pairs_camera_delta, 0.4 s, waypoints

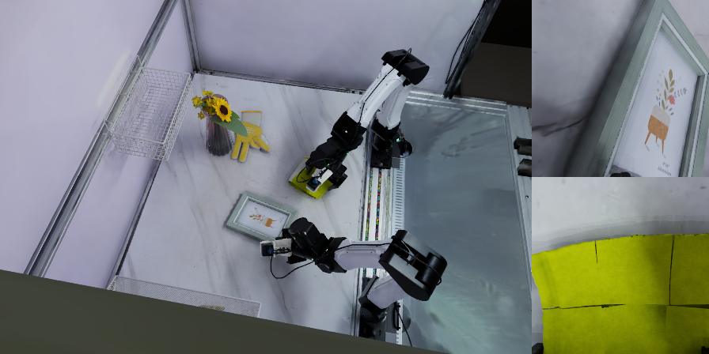R 181 9 1477, -27 57 78, -78 -60 17, 81. L 42 190 1332, -56 -5 82, -3 -100 -9, 0. Camera 1264, 0 -55 -84

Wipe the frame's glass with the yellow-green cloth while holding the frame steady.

R: position x=+1 y=-10 z=+9 rotation rx=-16.3 ry=-11.2 rz=+1.2 grip=-14 | L: position x=+8 y=+18 z=+14 rotation rx=-0.8 ry=+0.2 rz=-0.5
